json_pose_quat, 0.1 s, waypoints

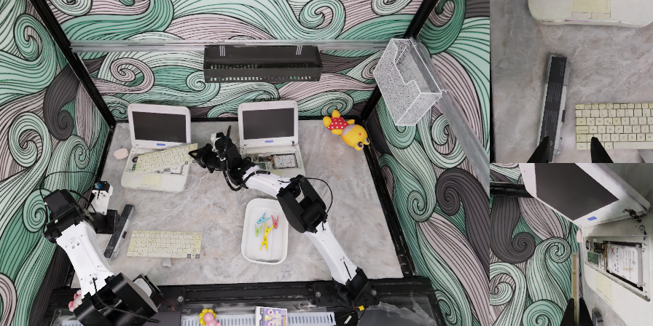R 474 197 133, 45 84 -28, -7 -28 -96, 2. L 220 423 158, 47 -4 -88, -8 -100 0, 33. Camera -111 33 987, 53 -3 -84, -3 -100 1
{"right": {"position": [0.474, 0.197, 0.133], "rotation": [0.574, -0.784, 0.168, -0.167], "gripper": 0.002}, "left": {"position": [0.220, 0.423, 0.158], "rotation": [0.011, 0.970, -0.037, 0.240], "gripper": 0.033}}

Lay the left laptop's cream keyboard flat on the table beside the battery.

{"right": {"position": [0.475, 0.195, 0.128], "rotation": [0.569, -0.787, 0.173, -0.165], "gripper": 0.000}, "left": {"rotation": [0.009, 0.971, -0.039, 0.238], "gripper": 0.034}}
